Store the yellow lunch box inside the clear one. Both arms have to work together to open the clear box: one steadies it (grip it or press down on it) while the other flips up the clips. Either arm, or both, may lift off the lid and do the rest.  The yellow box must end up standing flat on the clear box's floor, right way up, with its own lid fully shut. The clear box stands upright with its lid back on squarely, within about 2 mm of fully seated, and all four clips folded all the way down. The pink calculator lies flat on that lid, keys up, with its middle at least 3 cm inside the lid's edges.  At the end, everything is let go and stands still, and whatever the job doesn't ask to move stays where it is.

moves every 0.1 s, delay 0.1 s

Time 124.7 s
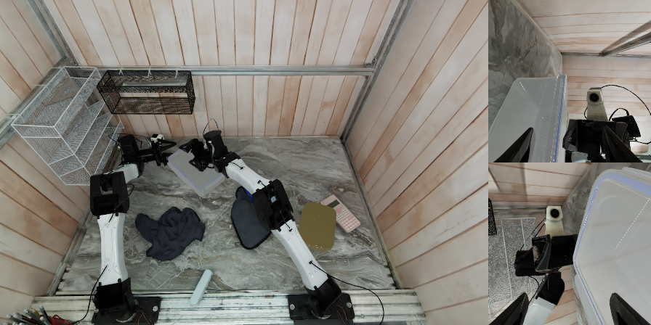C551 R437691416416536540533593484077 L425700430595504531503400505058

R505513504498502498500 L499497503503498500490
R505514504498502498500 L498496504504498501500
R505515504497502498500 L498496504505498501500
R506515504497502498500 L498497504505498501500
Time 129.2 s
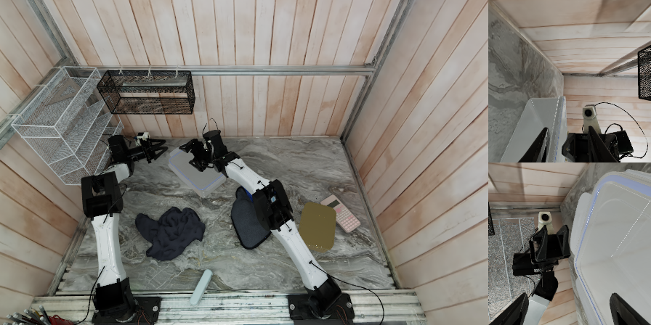C551 R437692415416539539534592482072 L412698436587506549505400504036

R531475505499497500486 L518468500495499513493
R538465511504495505500 L521471497495498515491
R540462516508493510500 L521487491491496515491
R535459514511491513500 L518507488486494515495
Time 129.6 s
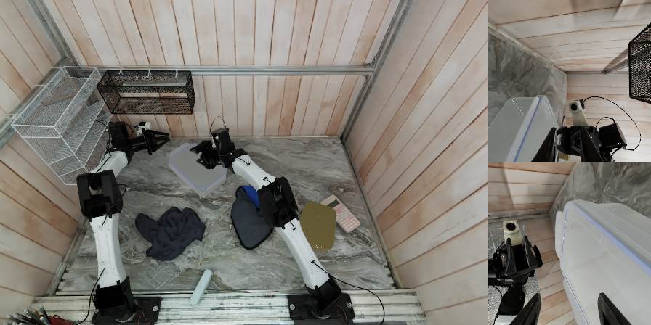C551 R448695418419545538537589475053 L419684436587515547516401502021

R531462515512490515500 L521523484483494514495
R529466514513489516500 L525529480483494515500
R529470513512488516500 L529531475484495515500
R520470508512490513500 L520526481487495512500
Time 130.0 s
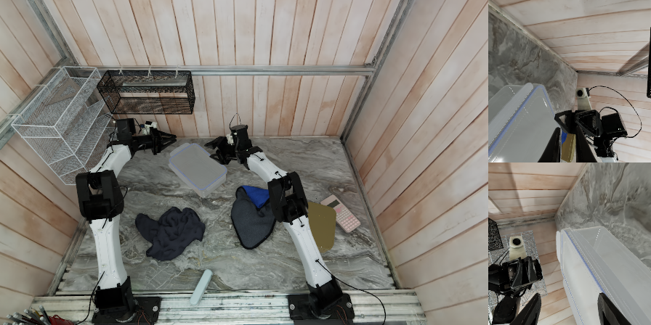C551 R462695424415538536530592476053 L428684430583531547528405513015

R520467510513489514505 L519522482489495512500
R521466510514488515505 L519520482489494512500
R526466512515487516500 L524521478487494514500
R516471508514489513500 L517517484490495511500
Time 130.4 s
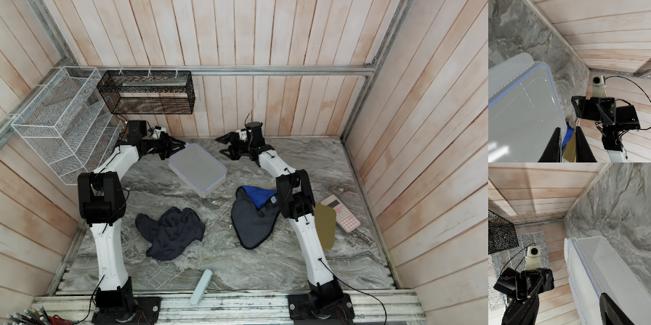C551 R472692429410528534523595480057 L437687424578543545538410521015

R515481506513488512515 L521516483490495512494
R511487501513486512515 L520519481488494513494
R511492498513485512508 L523522478487493514500
R506505491512483511521 L524522477487493514500
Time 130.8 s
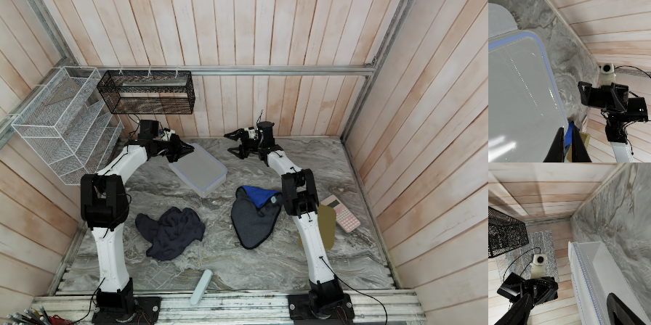C551 R480693433407520531515597483071 L447687418573553544547415525009

R501512486512482510521 L524524477487493514500
R500516484511482509511 L518525480487493513500
R486510477510482508500 L508532486488492512500
R476500474510483507500 L499537491489492510500
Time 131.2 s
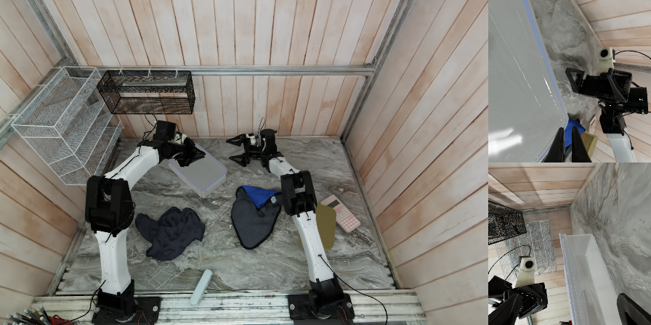C551 R481703431403514521511598484091 L459689412566563541555422530009

R475489476511485506500 L493535495491492508500
R472481477512486505500 L489536497492493506500
R471481477511487504500 L488537498493494504500
R474481480510489504500 L489537499494494503500
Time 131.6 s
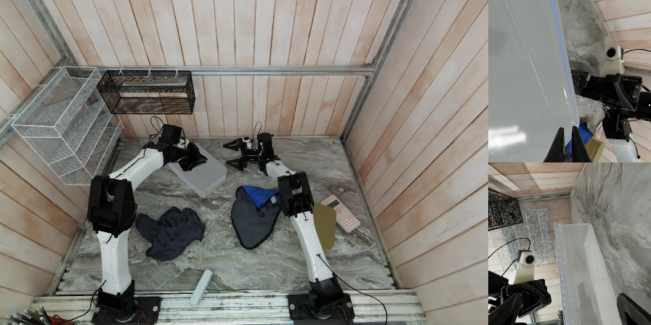C551 R476705426401511513509599486091 L459695410561569540558427536009

R482481485510491504500 L490530500495495503500
R486480487511492504500 L491523502496495503500
R487479489511492504500 L492519503497496502500
R486478488511492504500 L493519501496496502500
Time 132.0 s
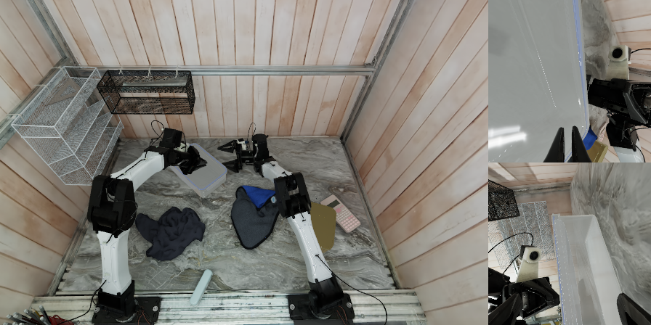C551 R472705424401511510509599486091 L459698409560569540559428537009

R485477487511492504500 L493520500495496502500
R484476487511491504500 L493519499495496502500
R484475487511491505500 L494518500495497502500
R486474488511492505500 L495516499496498502500
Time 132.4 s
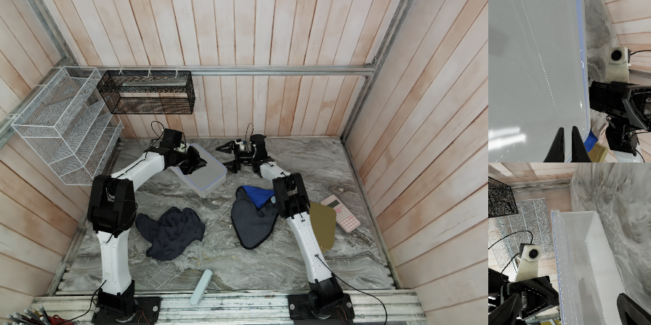C551 R470705422401511508510599487091 L458699409559570541558428538009

R489475490511492505500 L496513500496499501500
R491476491511493504500 L497511500497499501500
R492476492511493504500 L497511499497499501500
R492476493511493504500 L497511499497499501500
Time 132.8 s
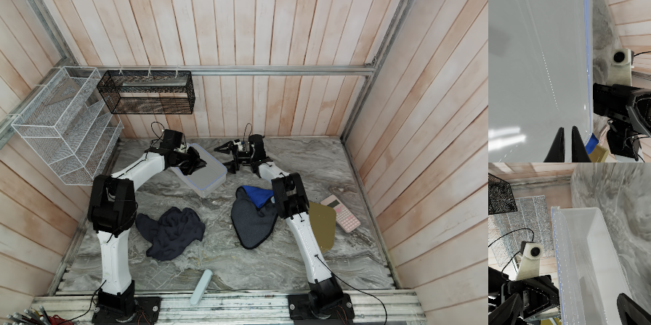C551 R468705421401511507510599487091 L458700410559570541558429539009

R493476493511493504500 L497510498497500501500
R493479493510494504500 L498510498497500501500
R495487494507496503500 L498510497497500502500
R498493497505498502500 L498509497497500502500
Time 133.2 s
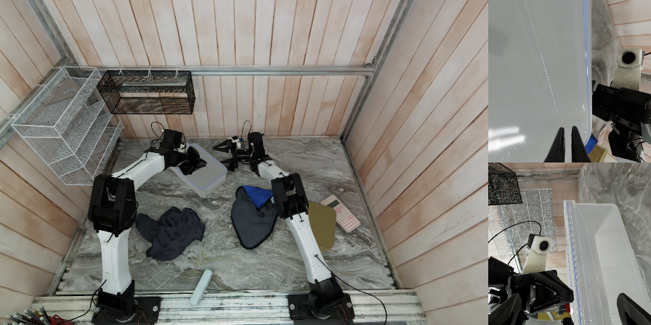C551 R467700420400508503507600493091 L458700410559569541557428539008

R500495500503500501500 L497509496497500502500
R500497500 L498509496497500502500
L498508496497500502500
L498508496
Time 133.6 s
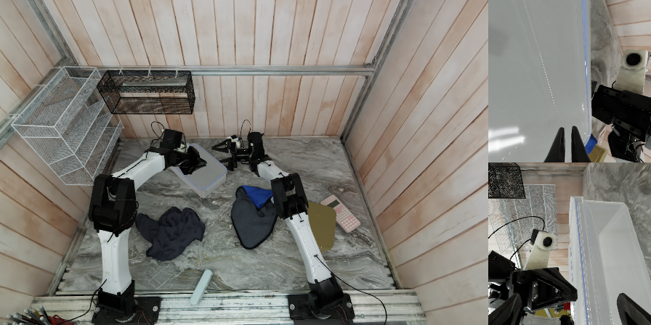C551 R466699420400506502506600497091 L458700410559569541557428539008

L498508496
L498508496
L498508496
L498508496
L498508496
L498508496
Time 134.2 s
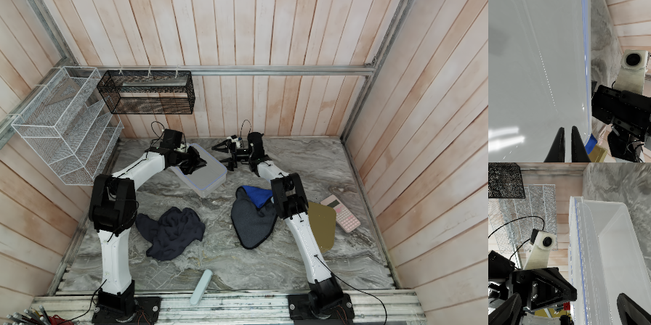C551 R466699420400506502506600497091 L458700410559569541557428539008

R500498500 L498508496
R500497500 L498508496
R500497500 L498508496
R500495501 L498508496
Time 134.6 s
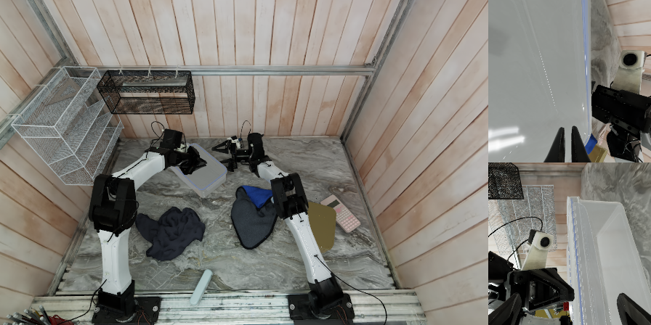C551 R466700419400507502507600496091 L458700410559569541557428539008

R500495500 L498508496
R500495500500500500488 L497508496
R500496500500500500488 L498509496
R500498500500499500460 L498509496
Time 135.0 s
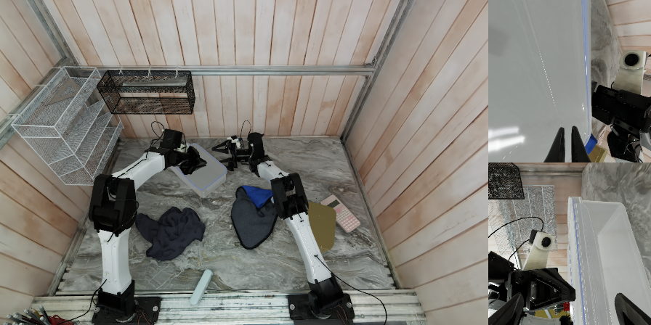C551 R466699420400507503506600497084 L458700410559569541557428539008

R500500500500499500460 L498509496
R500500500500499500468 L497510496497500502500
R499493499504498502487 L497512494497500502500
R499490498505497503494 L497513494497500502500
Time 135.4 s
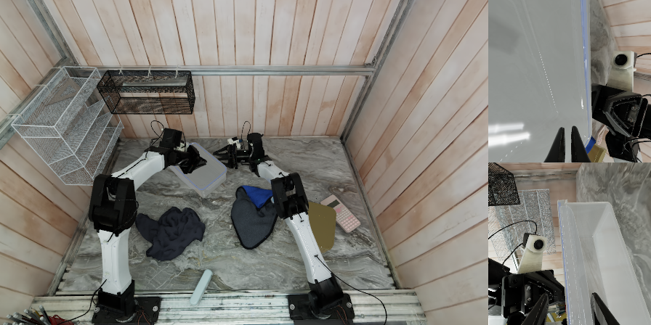C551 R466702420401509504509599491037 L458699411560568541557427538008

R499489498506497503500 L498514493496499503500
R499490498506497503500 L497514493496499503500
R499491498505497503500 L497514493496499503500
R499483498504498502500 L497514493496499503500
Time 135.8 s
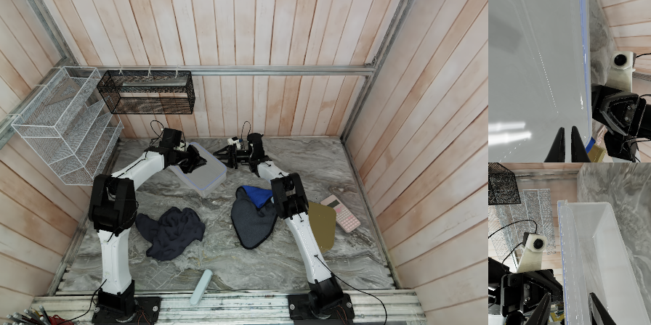C551 R466701420400508504508599493034 L458699411560568542557427538008

R499476498503498502500 L497514493496500503500
R506472503502500501500 L498514493496500503500
R513468508502501501500 L498514493496500503500
R520465512502502501500 L498514493496499503500
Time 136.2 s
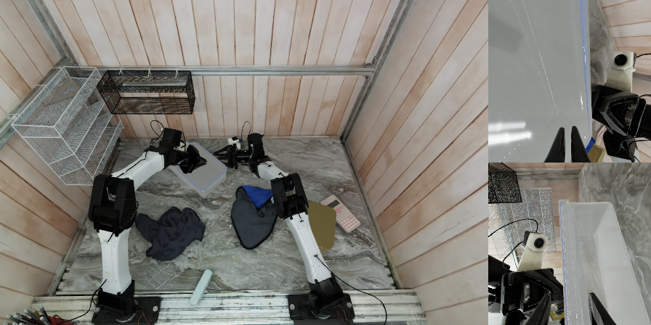C551 R467701420400508504507600494034 L458699412560568542557426537008

R526463515502504501500 L497515492495499503500
R530465517502505501500 L496517491494499504500
R535466521502507501500 L495519490494498504500
R543470519502507500516 L494519490494498505500
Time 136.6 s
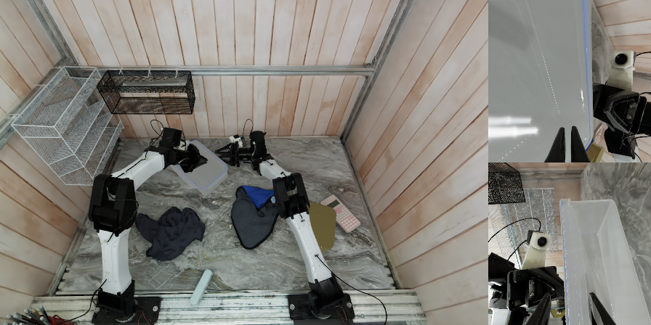C551 R470699422400507503507600495034 L459698412562566543556425536008

R545477512501506498516 L495518490494499504500
R538488497498513496509 L498507493496500502500
R531508485492521493500 L498508493496500502500
R529524481488528492500 L498508493496500502500
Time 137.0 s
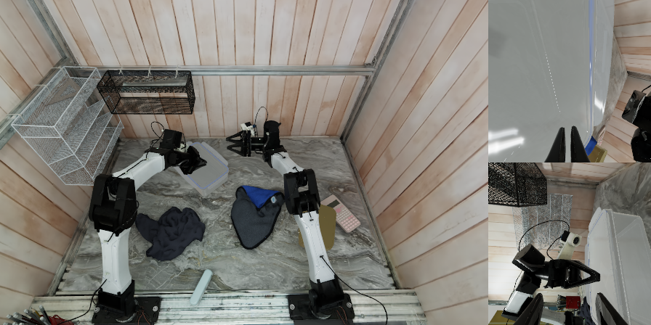C551 R482684422400504507504600504049 L458701411560568542557427538007

R527525485490533492500 L498508493496500502500
R529522489492535491500 L498508493496500502500
R530520489492537491500 L498508493496500502500
R525520488491537492500 L498508493496500502500
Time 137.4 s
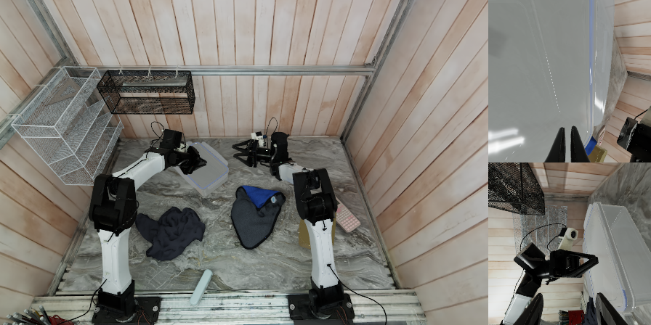C551 R489683412404508528508600499049 L458701411560568542557427538007

R521524486490538492500 L498508493496500502500
R511529486489538493500 L498508493496500502500
R505535485488538494500 L498508493496500502500
R500538485488539494500 L498508493496500502500
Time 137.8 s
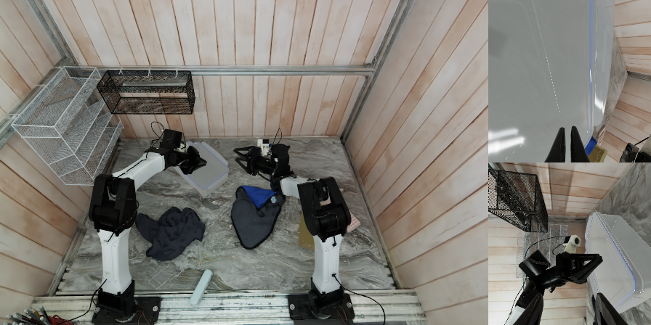C551 R489679403415509551509600498049 L458701411560568542557427538007

R499540485488541495500 L498508493496500502500
R501540486488542494506 L498508493496500502500
R505540486489543494506 L498508493496500502500
R509541486489544493505 L498508493496500502500
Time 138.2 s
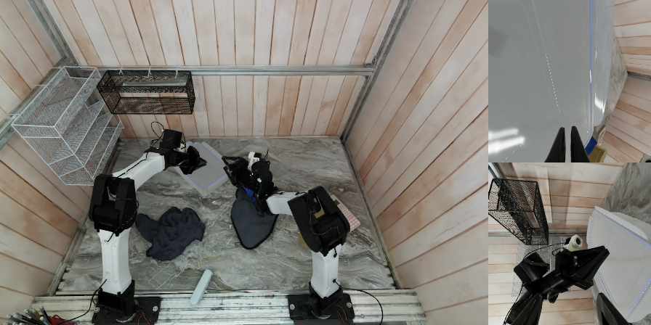C551 R478679394429508570505600494053 L458701411560568542557427538007

R512542485489545493500 L498508493496500502500
R514544483489545492500 L498508493496500502500
R517546482489545490500 L498508493496500502500
R525546492489537489500 L498508493496500502500
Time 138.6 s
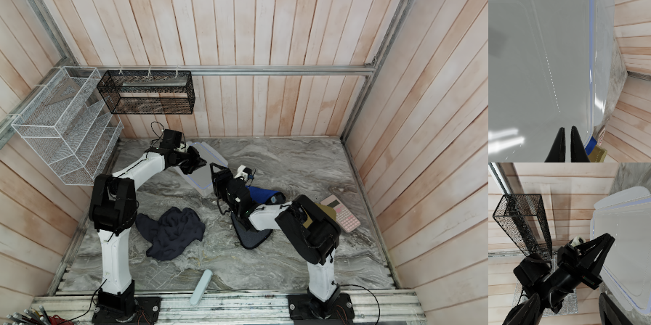C551 R469678385449507586498600491055 L458701411560568542557427538007

R526551495489535487511 L498508493496500502500
R525561496487532484511 L498508493496500502500
R523567494487530482506 L498508493496500502500
R519569492487523481530 L498508493496500502500
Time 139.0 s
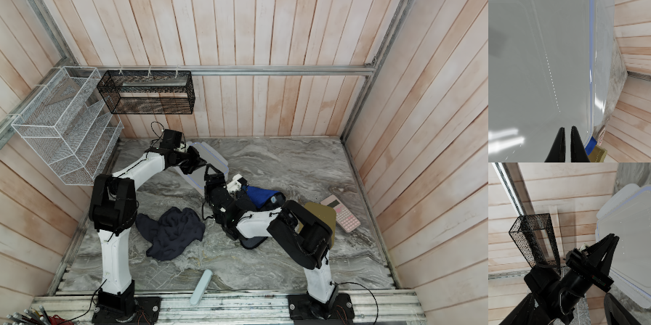C551 R466677381469505595489599491066 L458701411560568542557427538007

R524568495488518480530 L498508493496500502500
R527566500489516480516 L498508493496500502500
R526563500490514480500 L498508493496500502500
R523562498490512481500 L498508493496500502500
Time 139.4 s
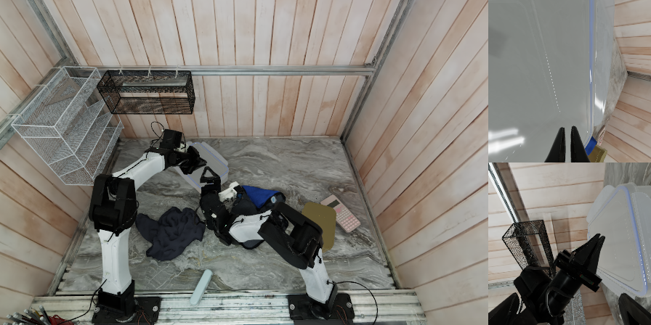C551 R465682380477508597488599489095 L458701411560568542557427538007

R521558497491511481500 L498508493496500502500
R520556496492511482500 L498508493496500502500
R520555497492511482500 L498508493496500502500
R521552497492510482500 L498508493496500502500
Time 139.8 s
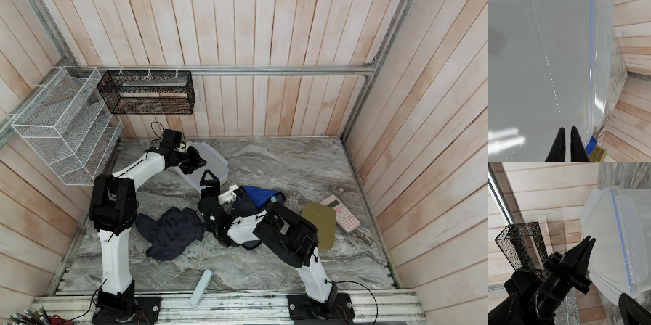C551 R465686379478509597489599488095 L458701411560568542557427538007

R522549498492510482500 L498508493496500502500
R523546498492510483500 L498508493496500502500
R523547498492510482500 L498508493496500502500
R523547498492510482500 L498508493496500502500
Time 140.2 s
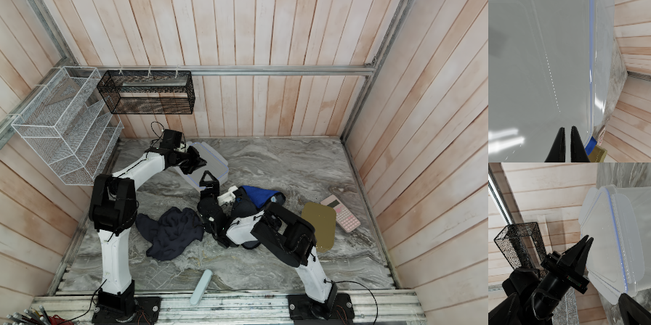C551 R464687379479509597488599488095 L458701411560568542557427538007

R523548498491510482500 L498508493496500502500
R522544498492509482500 L498508493496500502500
R519536497493507485500 L498508493496500502500
R516525497494505488500 L498508493496500502500
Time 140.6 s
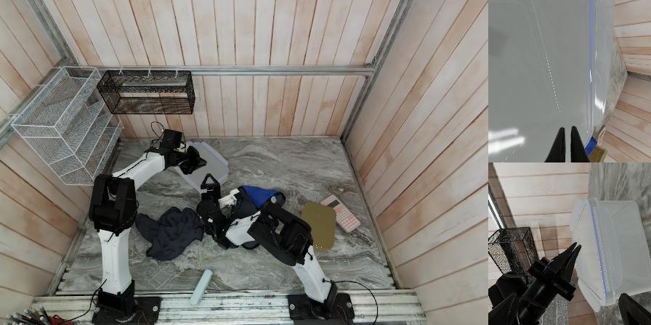C551 R467693379484513598494599486095 L458701411560568542557427538007

R511516498496503491500 L498508493496500502500
R506509499497502494500 L498508493496500502500
R503504500499501497500 L498508493496500502500
L498508493496500502500
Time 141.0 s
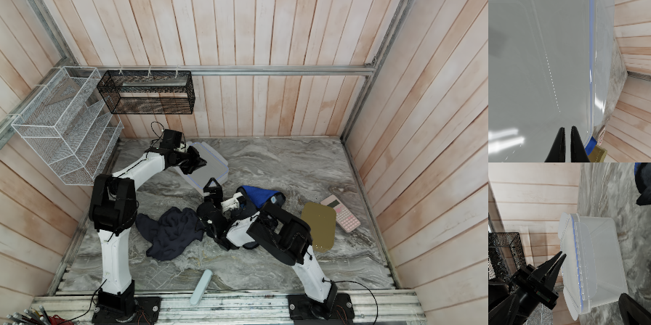C551 R470698379489518598502598482095 L458701411560568542557427538007

L498508493496500502500
L498508493496500502500
L498508493496500502500
R500503513499499499500 L498508493496500502500
R501506523498499498500 L498508493496500502500
R500506525498499498500 L498508493496500502500
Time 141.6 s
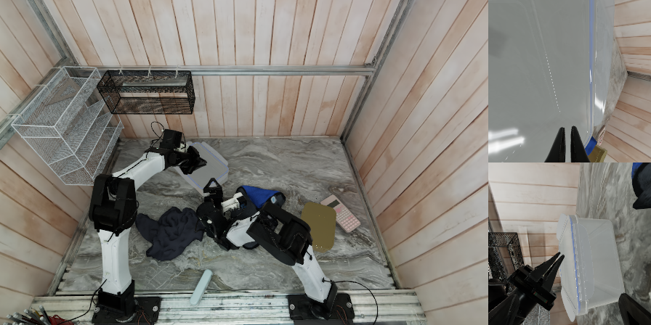C551 R470699379490519598504598481095 L458701411560568542557427538007

R498502528 L498508493496500502500
R495498525500499501500 L498508493496500502500
R491496522501499502500 L498508493496500502500
R493497516 L498508493496500502500
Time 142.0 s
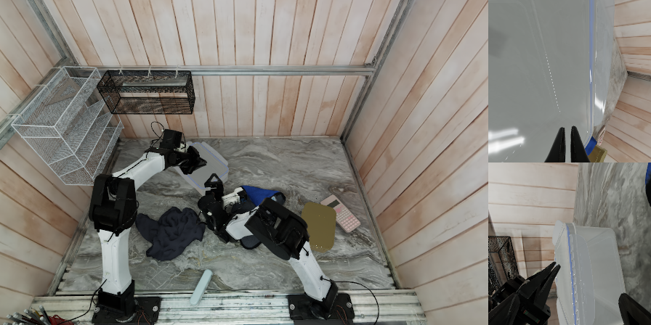C551 R471701386492521597506598480095 L458701411560568542557427538007

R495497514 L498508493496500502500
R496497514501499502500 L498508493496500502500
R495496516501500503500 L498508493496500502500
R495496516501500503500 L498508493496500502500
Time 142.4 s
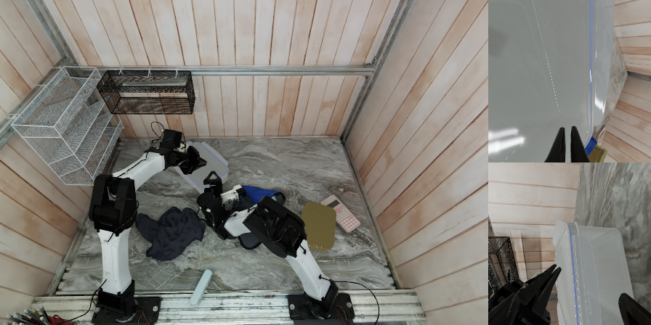C551 R470701389492520598505598480095 L458701411560568542557427538007

R495496515501500503500 L498508493496500502500
R496495515501500503500 L498508493496500502500
R497496513 L498508493496500502500
R498497510 L498508493496500502500
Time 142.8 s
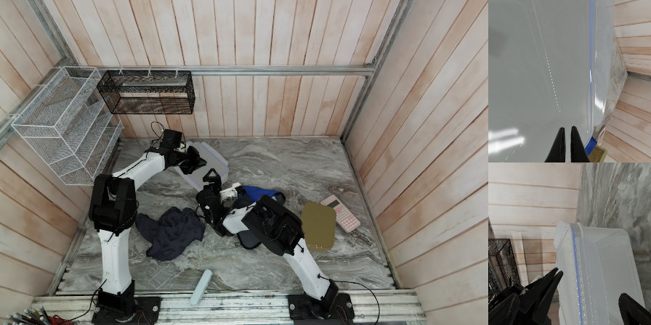C551 R469701392493519598504598481095 L458701411560568542557427538007

R497496508 L498508493496500502500
R497495507501499503500 L498508493496500502500
R497495507501499503500 L498508493496500502500
R497495507501499503500 L498508493496500502500
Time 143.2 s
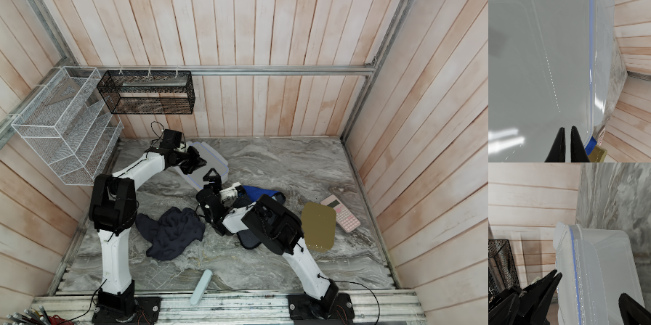C551 R469701392493520598505598480095 L458701411560568542557427538007

R497494507501499503500 L498508493496500502500
R497493506501499503500 L498508493496500502500
R497493504501499503500 L499508493496500502500
R497493503502499504500 L499508492496500502500
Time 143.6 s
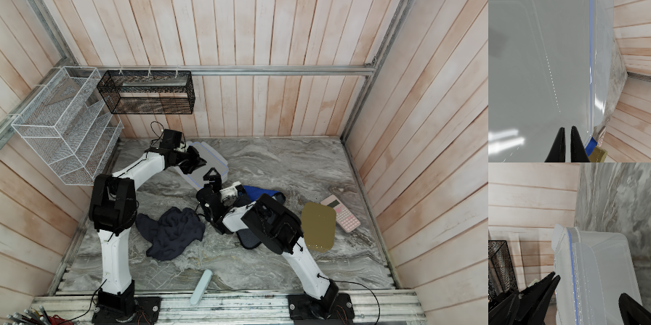C551 R469702394494521598505598480095 L458700412559568542557427538007

R497493502502499504500 L499508492496500502500
R497493501502499503500 L500508492496500502500
R498493501502499503500 L500508491496501502500
R498493501502500503500 L500508491496501501500
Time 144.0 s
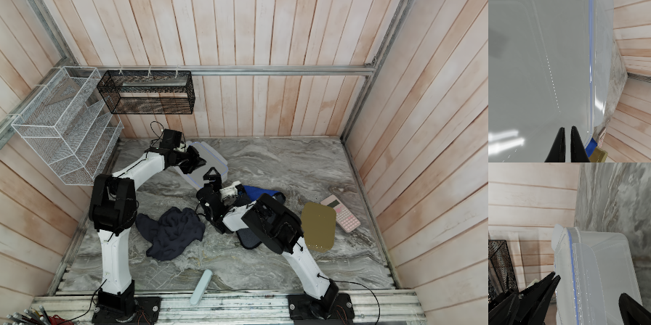C551 R469702394493521598505598480095 L457700412559569543557427538007

R498494501502500503500 L500508491496501501500
R498494500502500503500 L501508491495501501500
R499494500 L501508490495501501500
R499495500 L501508490495501501500
